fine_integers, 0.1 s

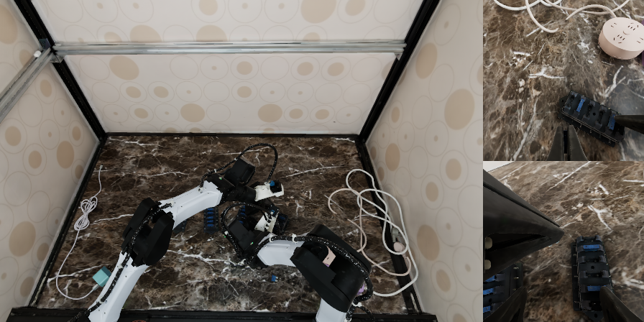R 312 -160 50, 73 -34 -59, -50 -86 -12, 75. L 371 -179 74, -4 -77 -64, -100 4 1, 4. Camera -100 -74 929, 62 -1 -79, -2 -100 -1
31242,-15998,4975,25817,-7769,13518,7494,37068,-17890,7368,16609,-17229,7616,391

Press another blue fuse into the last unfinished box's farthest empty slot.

31106,-15983,4814,25857,-7730,13470,7579,37107,-17879,7384,16593,-17190,7609,0
